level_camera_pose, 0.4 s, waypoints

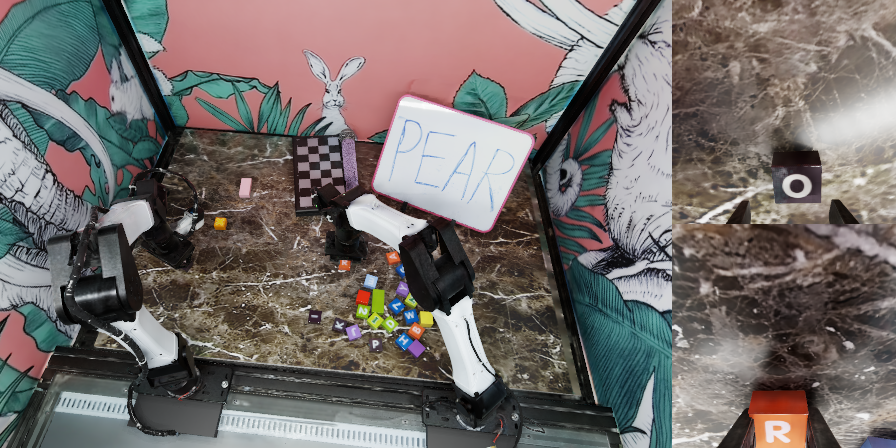R 39 901 462, -1 100 -2, 100 1 -9, 28. L -375 878 451, -2 100 7, 87 5 -48, 43. Camera 920, 2 84 54, 100 -2 0
R510725365499600498600501491028 L406720363498600507587505452043

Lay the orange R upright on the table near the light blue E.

R510725365500600499600500491000 L406720363498600507587505452042
